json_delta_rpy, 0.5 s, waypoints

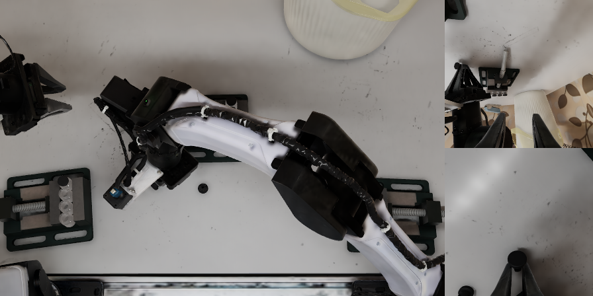R 211 117 21, -17 16 -97, 69 73 0, 10. L 297 259 168, 30 -51 -81, 94 31 16, 28. Camera -34 3 878, 33 1 -94, 0 -100 -1

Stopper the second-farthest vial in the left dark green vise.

{"right": {"position": {"x": 0.5, "y": -6.6, "z": 49.6}, "rotation": {"roll": 8.6, "pitch": 1.4, "yaw": -12.1}, "grip": 0.00}, "left": {"position": {"x": -1.1, "y": -2.1, "z": -0.3}, "rotation": {"roll": 0.1, "pitch": 0.0, "yaw": -0.5}}}
